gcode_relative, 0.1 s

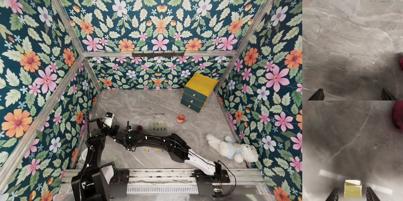R 204 197 23, 32 9 -94, 29 -96 1, 34. L 295 329 125, 73 -20 -66, -26 -97 1, 70. Camera -113 62 906, 63 0 -78, 0 -100 -1

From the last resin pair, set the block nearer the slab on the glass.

T1 G91 G1 X0.5 Y0.0 Z-2.3
T2 G91 G1 X0.0 Y0.0 Z0.0 A0.0 B0.0 C0.0 S70.4
